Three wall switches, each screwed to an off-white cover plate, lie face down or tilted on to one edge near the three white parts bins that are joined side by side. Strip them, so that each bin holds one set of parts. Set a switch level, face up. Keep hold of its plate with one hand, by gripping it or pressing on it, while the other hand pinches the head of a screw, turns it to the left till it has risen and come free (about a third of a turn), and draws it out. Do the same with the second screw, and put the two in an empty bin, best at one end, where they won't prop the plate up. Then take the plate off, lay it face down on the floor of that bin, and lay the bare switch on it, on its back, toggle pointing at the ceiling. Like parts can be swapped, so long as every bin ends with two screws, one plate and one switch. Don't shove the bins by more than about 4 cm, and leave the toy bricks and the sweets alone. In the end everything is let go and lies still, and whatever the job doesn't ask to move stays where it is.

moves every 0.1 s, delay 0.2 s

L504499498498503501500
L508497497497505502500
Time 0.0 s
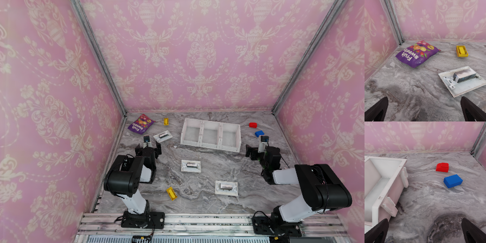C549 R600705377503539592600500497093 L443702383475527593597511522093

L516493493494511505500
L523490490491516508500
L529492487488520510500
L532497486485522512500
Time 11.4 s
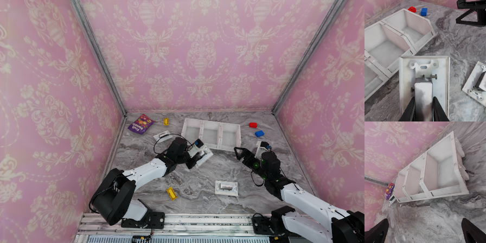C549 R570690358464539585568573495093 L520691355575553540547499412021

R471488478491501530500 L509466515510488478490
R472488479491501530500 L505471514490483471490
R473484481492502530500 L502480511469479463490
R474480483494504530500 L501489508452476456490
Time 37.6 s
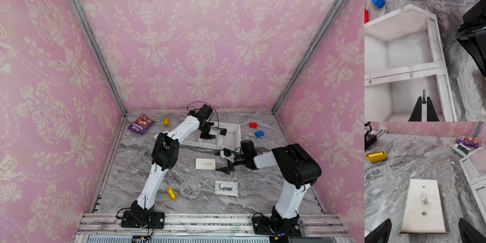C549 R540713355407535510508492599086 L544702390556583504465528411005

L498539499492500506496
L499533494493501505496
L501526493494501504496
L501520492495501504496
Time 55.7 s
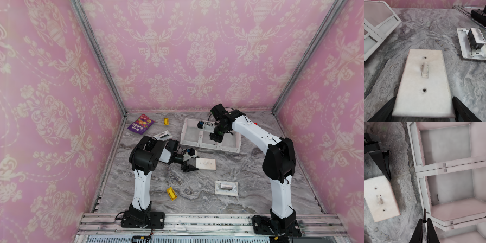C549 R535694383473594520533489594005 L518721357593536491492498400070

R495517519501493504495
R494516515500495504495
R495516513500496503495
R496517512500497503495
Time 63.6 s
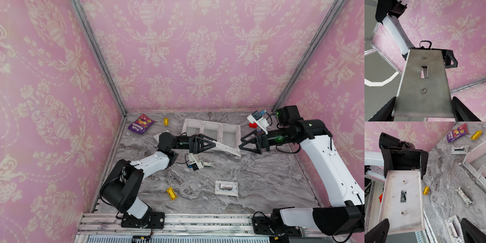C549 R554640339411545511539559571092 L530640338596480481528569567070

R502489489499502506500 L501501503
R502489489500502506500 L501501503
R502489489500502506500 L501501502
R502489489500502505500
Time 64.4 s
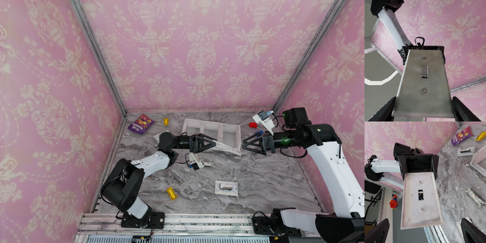C549 R554635334408538512536566566092 L530640339596479482527570566070

R502496497503500502500
R502496497504500501500
R501497497504500501500
R500498497503500501500
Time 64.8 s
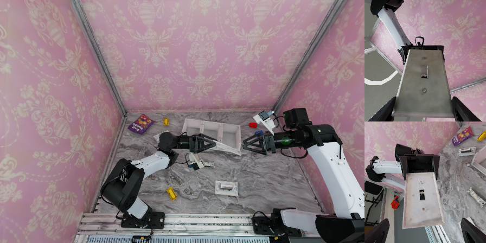C549 R555635334408537513536567565092 L530640339596479482527570566070

hold
hold
R500500503
R500501502
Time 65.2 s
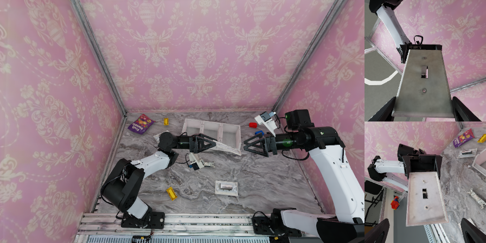C549 R555634333407536513535566567092 L530640339596479482527570566070

hold
hold
hold
hold
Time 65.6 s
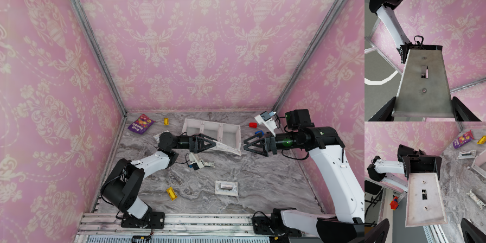C549 R555634333407535514535565568092 L530640339596479482527570566070

R499503499499499500500
R497505498
R494509496498496501500
R492510494498495501500
R492507493499495501500
R492506493499495501500
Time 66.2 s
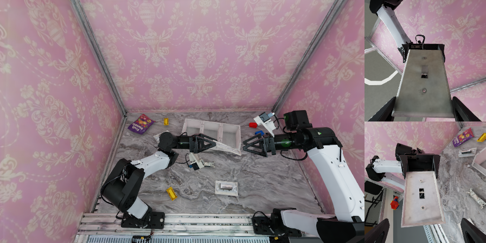C549 R554636333407536512534567566092 L530640339596479482527570566070

R493505494500495501500
R493505494500495502500
R493505494500495502500
R494504495501496501500
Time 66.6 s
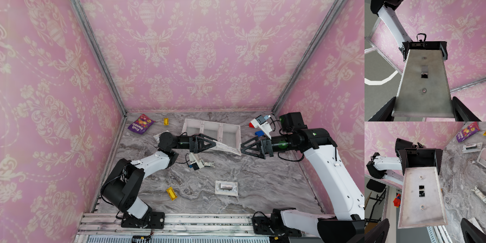C549 R553639332407535508532569565092 L530640339596479482527570566070

R494503495501496501500
R494503495501495501500
R495502495501496501500
R496501496501497501500
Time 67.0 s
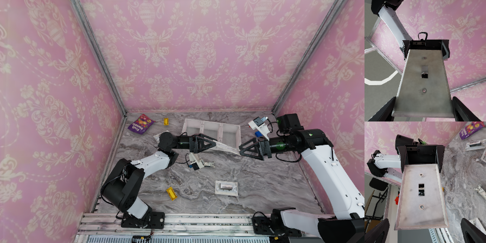C549 R551641331406534505529570565092 L530640339596479482527570566070

R497501497
R497500498
R497499498501498500460
R497499497501498500460
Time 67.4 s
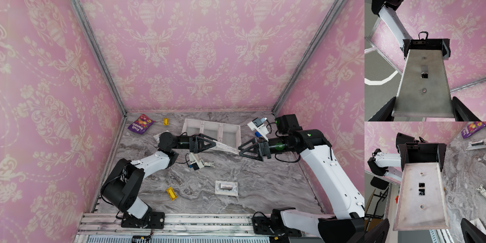C549 R551641330406534504528570566092 L530640339596479482527570566070

R498499498501498500475
R499501499501499499478
R499500499501499499478
R499500499501499499478
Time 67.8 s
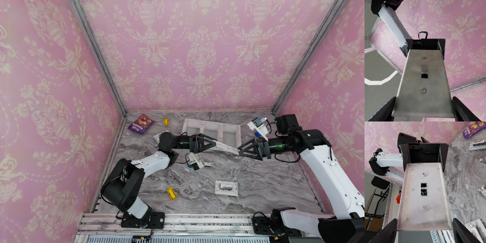C549 R550641330406533503527570566070 L530640339596479482527570566070

hold
hold
hold
hold
hold
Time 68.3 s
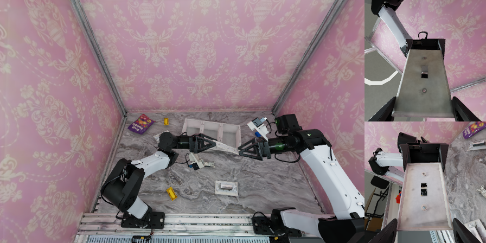C549 R550641330406533503527570566070 L530640339596479482527569566070

hold
L500500500500500500514
L500500500499499500510
L500500501499499500508
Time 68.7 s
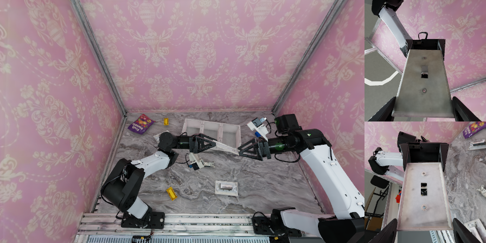C549 R550641330406534503527569567070 L530640339596479482528569567071

R503500503
R504499503
R503500502
R502499502 L493501502
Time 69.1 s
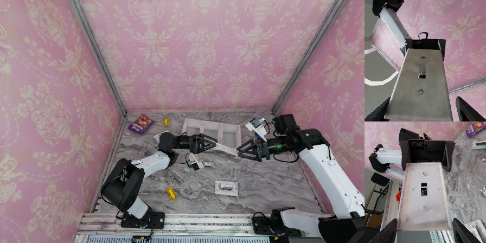C549 R549641329406534501525569568070 L531640339596479482528569566080

R502499501 L487503502
L477505504498499500500
L468507504498498499500
R499503505499503499490 L468506504494495497500
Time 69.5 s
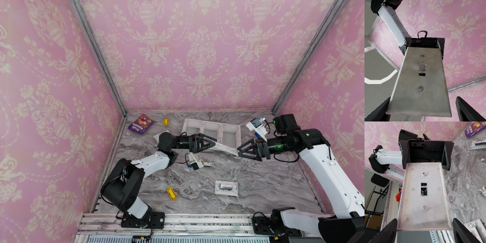C549 R550641329406534502526569567070 L529640340596479484527571565080

R497506510499504497490 L471504503490492495500
R495516522499510493490 L476500501487490494500
R494524532499514488490 L477496505486487492500
R495521529500513489490 L483495506489489493500
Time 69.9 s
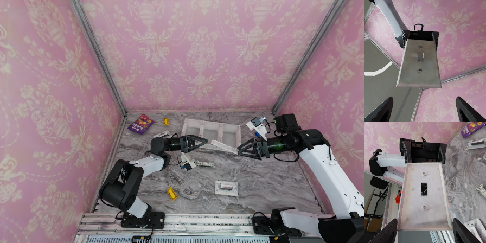C549 R550642332407535504530570565070 L520644343597476493523577560080

R495521535501515488490 L484499510487487493500
R496524540501517487490 L483502513486486493500
R496524536500515488490 L484503511487488495500
R496526541500517487490 L483504513486487495500
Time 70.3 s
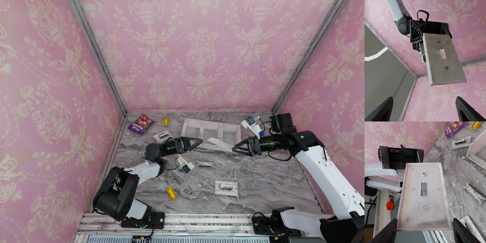C549 R548649339413547515546567558070 L515643344595470510521583551080

R496528544500519485490 L482506514484486494500
R496524538501516487490 L485508513485488495500
R497525541501517487490 L484510514484487495500
R498523544502519486490 L482511516483486495500
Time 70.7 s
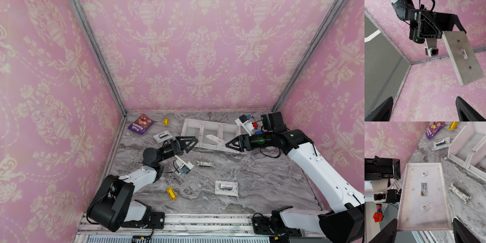C549 R546657349422558524562562548070 L510643346591467526520588543080

R497518539503516488490 L484511513485488496500
R496517542504517487490 L483513513485487495500
R497515545505519486490 L482516515483486495500
R497510541505516488490 L484516512485488496500
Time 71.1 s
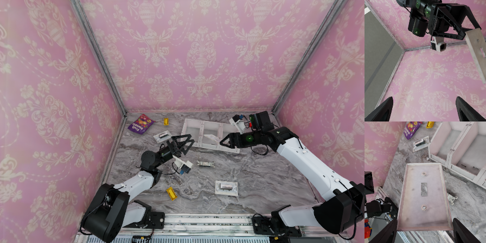C549 R545665356433568530574556538070 L506645349586467539520592534080

R497514543505517488490 L484516512485487495500
R498515545504519487490 L483518512484486495500
R497512539505516489490 L485519511485488496500
R497514541505517487490 L485519510485488495500
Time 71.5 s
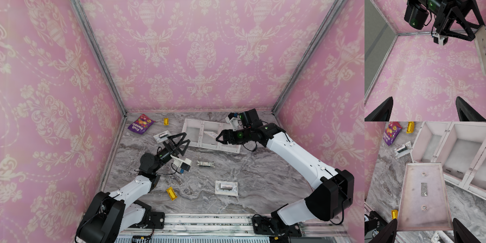C549 R544672367449577539586544525070 L501649353577471557520595522080

R498516542504519486490 L483522511484487494500
R498511539505516488490 L486521509486490495500
R499517538503517487490 L484522509485489495500
R501520538502519485490 L483522510485488494500
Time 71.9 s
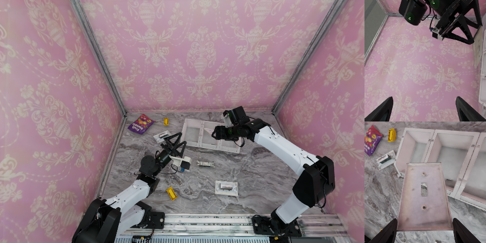C549 R541678378464582544593534513070 L496654356567477570523597510080

R500515534502517487490 L486520507487489495500
R501519533501517485490 L485524508486488495500
R503522533501519484490 L483527509484487494500
R503516529502516486490 L485522507487489495500
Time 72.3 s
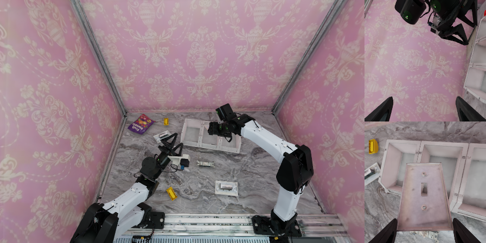C549 R539684387480586547597523499070 L492660359557484581527596500080

R504517521501514487490 L483524507486488494500
R507513514500511488490 L483525507486488494500
R506507513502509490490 L486522506488490495500
R505505508502506492490 L488521505489491495500
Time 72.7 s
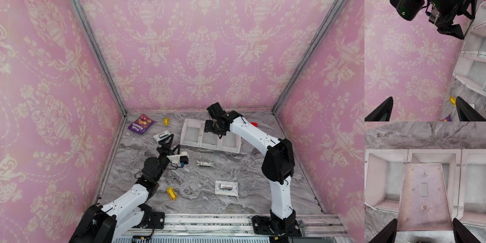C549 R539689395494588548598514487070 L487667362545495589532594489080

R506505503501504494490 L490518504490493495500
R504503503502503495490 L491517503491494495500
R502502504502503495490 L493515503493495496500
R502502505503503496490 L494513502494496497500
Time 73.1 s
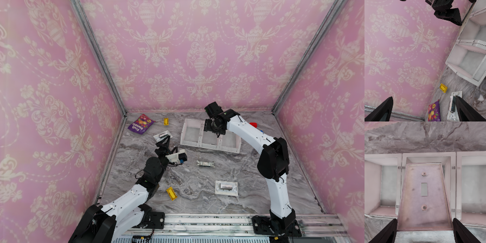C549 R539690396498588547598511483070 L483672363536503593537591482080

R502502504503502496490 L497510502496497498500
R501503503502501496490 L497508501496498498500
R501503503501501497490 L498508501497498497500
R500503503 L498507501497498497500
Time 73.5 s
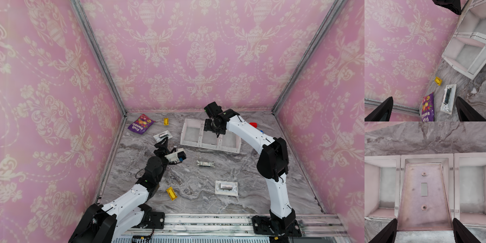C549 R540690396501587549598509482070 L481676364530509595540589479080

L498506501497498497500
R500497501 L500504500492498475500
R499496500 L502501500487497453500
R499497500 L503499500483496435500
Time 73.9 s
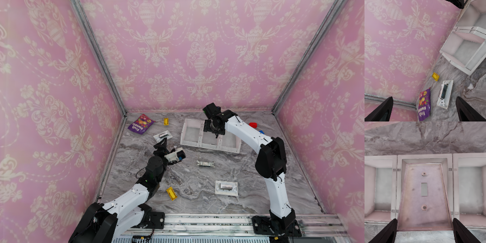C549 R540691397504587549598506481070 L479678365527512596546586477080

R499497500 L503498500480495426500
R499497500 L503498499479494422500
R500498499 L504498499479494420500
L504496499479494418500
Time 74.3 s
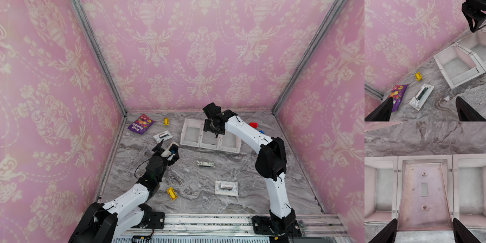C549 R540691397503587549598507481070 L479679365527513596588537471080

L503495500480493417500
L504495500480494417500
L504495500480494417500
L504495500480494417500
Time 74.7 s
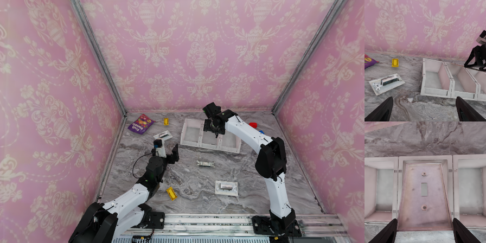C549 R540691397503587549598507481070 L478679365526513596589458481080

L504494499480494417500
L504494499480494418500
L504494499480493418500
L504494499487496440500
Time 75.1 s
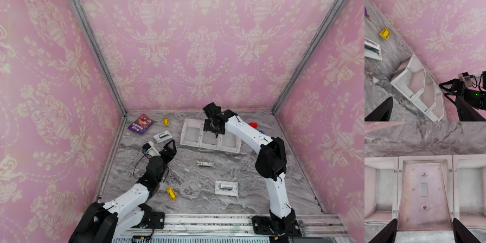C549 R540691397503587549598507481070 L478679365526513596533406504080

L504494500493498463500
L503494500498500481500
L503494500500501490500
L504494500502502495500
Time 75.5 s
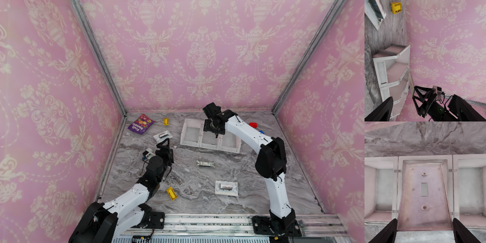C549 R540691397503587549598507481070 L478679365525513596485403517080

R499498500 L504494500502502497500
R499497500 L504494500503502499500
R499498500 L503495500502502500500
R499498500 L503496499
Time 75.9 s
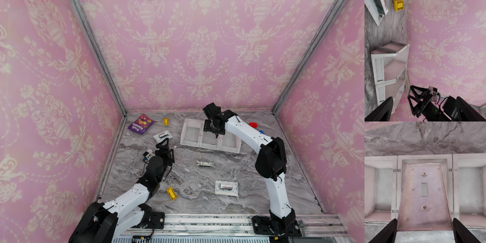C549 R540691397503587549598507481070 L478679365525512596481403517080

R499497500 L502498499
R499498500 L502498499
L502498499
L501498500
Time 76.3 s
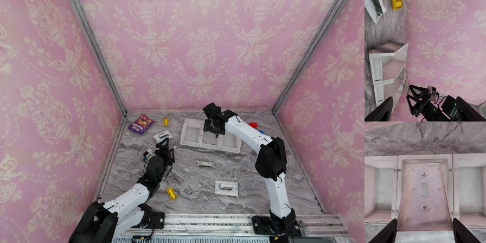C549 R540691397503587549598507481070 L478678365526511596480403517080

hold
hold
hold
hold
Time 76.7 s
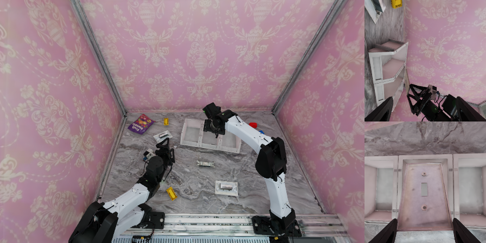C549 R540691397503587549598507481070 L479678365527511596481403517080

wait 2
R500503501
R500507502499500500490
R500517505498500499490
R499527507496501498490
R499538509495501497490
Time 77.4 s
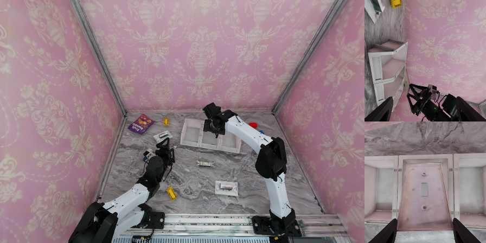C549 R540691397503587549598507482070 L479678365527511596481403516080

R499548512493501496490
R500552511492501495490
R500549510493501495490
R501540508494501496490
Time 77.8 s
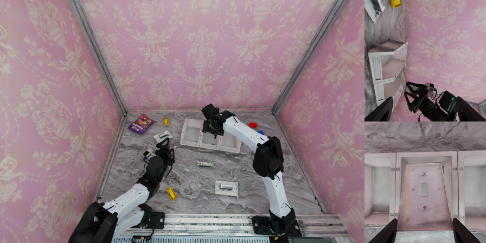C549 R539697398504589546598505481070 L479678365527511596481403516080

R502533507495501497490
R502528506496501497490
R503527504496501497490
R504525503496501497490
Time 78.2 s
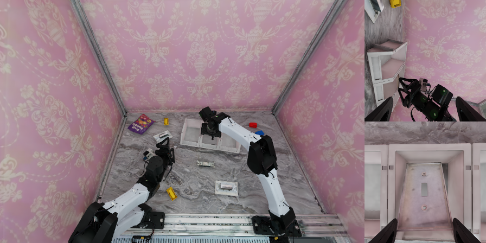C549 R537704400506590543598503481070 L479678365527511596481403516080

R505524502496501497490
R505522502497501497490
R505522502497501497490
R505522502497501497514
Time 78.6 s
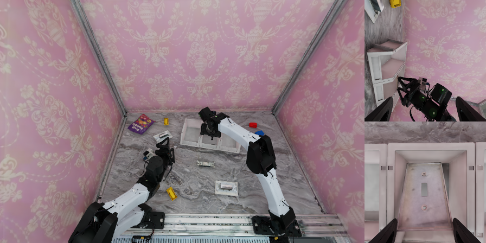C549 R537705400506590543598502481070 L479678365527511596481403516080

R505522502497501497505
R505520502497501498500
R505515501497501498495
R506515499497501497500
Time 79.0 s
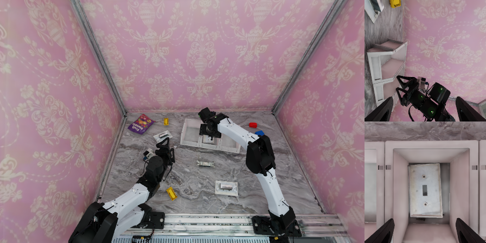C549 R537706401506590543598503481075 L479678365527511596481403516080

R506515497496501497500
R506514494496500497500
R505514494495500497500
R505514493495500497500
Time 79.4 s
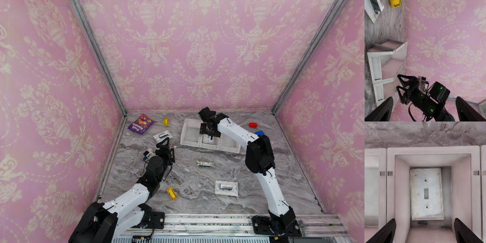C549 R537706403506590544598504480074 L479678365527511596481403516080

R505514493496500497500
R505514493496500497500
R505508491496500497480
R504502489495500497480
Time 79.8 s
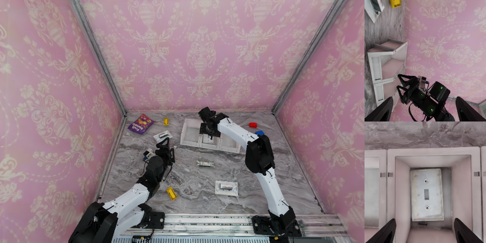C549 R537706403506589545598504480074 L479678365527511596481403516080

R504489484495500497479
R498464485500499499489
R491443479505499502494
R487433471507499504500
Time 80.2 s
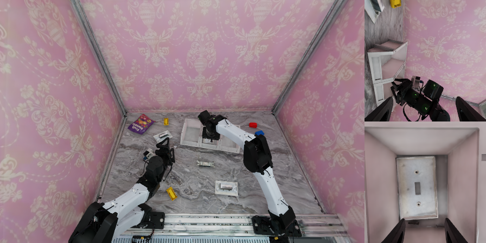C549 R540713398512593534598495480044 L479678365527511596481403516080

R485435466509494506500
R485440465511489507500
R488455475512483508500
R488466487513478509500
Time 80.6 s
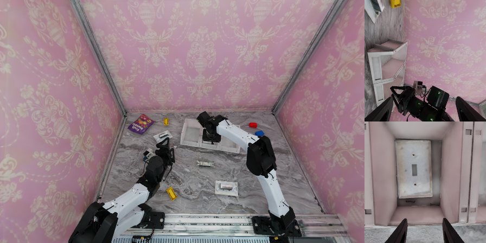C549 R539706386512594533598493484044 L479678365527511596481403516080

R484472495513474510500
R481471497514471511500
R479469499515470513500
R478466498515469513500
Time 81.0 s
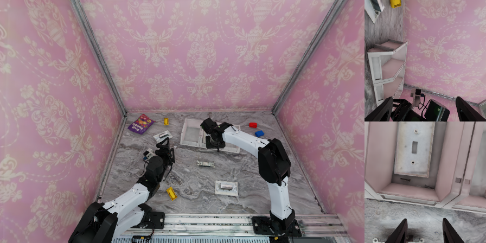C549 R541709378506594534600493504044 L479678365527511596481403516080

R477465499515469514500
R478466500515469514500
R480468499515469513500
R479469498515469513500
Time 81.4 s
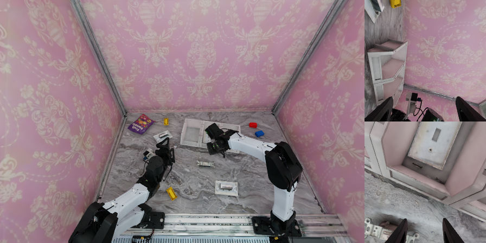C549 R540712373491593535595497530044 L479678365527511596481403516080

R478469498515468513500
R478468497515468513500
R479468497515468513500
R479468496515468513500
